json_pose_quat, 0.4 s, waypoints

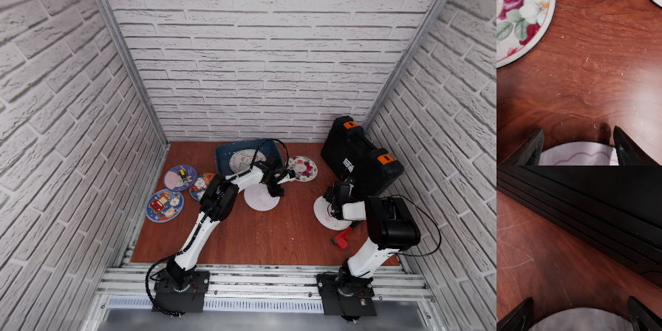R 383 -388 29, 66 -43 -62, -55 -84 0, 90. L 420 -96 20, 12 -54 -83, -98 -22 0, 69. Camera -127 59 886, 63 1 -78, 2 -100 1
{"right": {"position": [0.383, -0.388, 0.029], "rotation": [0.123, 0.863, -0.258, 0.417], "gripper": 0.090}, "left": {"position": [0.420, -0.096, 0.020], "rotation": [0.179, 0.746, -0.600, 0.226], "gripper": 0.069}}

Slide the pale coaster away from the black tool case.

{"right": {"position": [0.379, -0.395, 0.009], "rotation": [0.135, 0.860, -0.272, 0.409]}, "left": {"position": [0.418, -0.098, 0.009], "rotation": [0.176, 0.745, -0.601, 0.230], "gripper": 0.070}}
